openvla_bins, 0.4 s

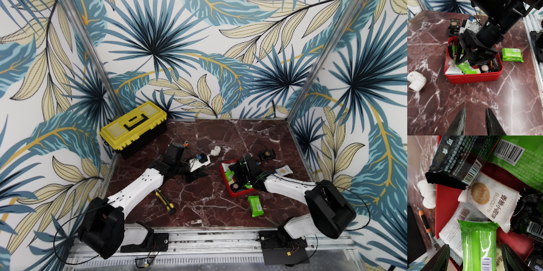R 158 196 922, -36 6 93, 48 87 13, 60. L 5 168 790, 82 24 53, 18 76 -62, 22. Camera 895, 2 -62 -78

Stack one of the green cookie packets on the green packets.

125 129 134 128 128 128 180 128 128 128 128 128 128 66
